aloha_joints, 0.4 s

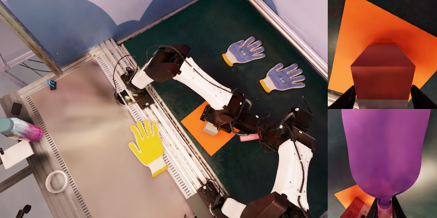R joints 24 90 65 -52 -5 47, 293 -174 95, 17 16 -97, -40 -89 -21, 20. L joints -60 116 89 -64 -4 -92, 189 -24 58, 7 5 -100, 49 -87 -1, 84. Camera -103 -73 898, 16 24 -96, 83 -56 0
[-1.052, 2.016, 1.562, -1.117, -0.078, -1.599, 0.85, 0.410, 1.574, 1.129, -0.911, -0.080, 0.825, 0.20]

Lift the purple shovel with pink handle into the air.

[-1.051, 2.011, 1.641, -1.206, -0.077, -1.603, 0.86, 0.454, 1.675, 1.196, -0.698, -0.116, 0.975, 0.00]
